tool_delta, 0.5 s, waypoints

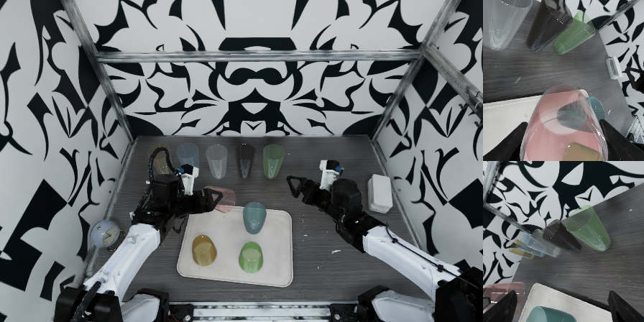R 189 689 469, -52 31 80, 73 65 22, 89. L -94 717 432, 65 51 57, 73 -62 -28, 70. Camera 894, 0 78 63, 100 0 0

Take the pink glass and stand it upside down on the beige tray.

R530557436461487448501 L459466514546463540474
